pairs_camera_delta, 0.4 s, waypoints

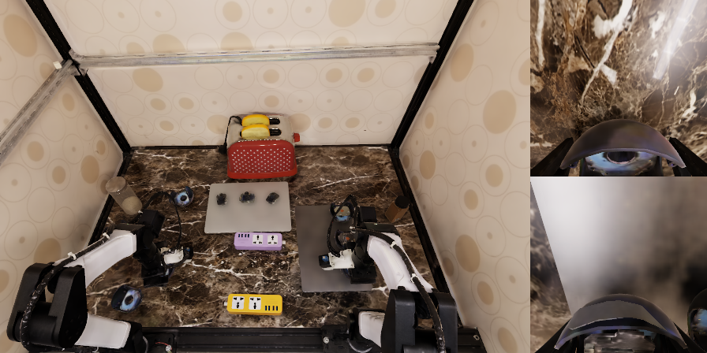R 271 281 853, 5 59 81, 0 -81 59, 72. L -328 299 897, 3 62 78, 23 76 -61, 87. Camera 903, -3 -61 -79

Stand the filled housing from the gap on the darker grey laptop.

R: position x=-2 y=+9 z=+5 rotation rx=-1.4 ry=-1.0 rz=-0.5 grip=-11 | L: position x=+0 y=+0 z=+0 grip=-1
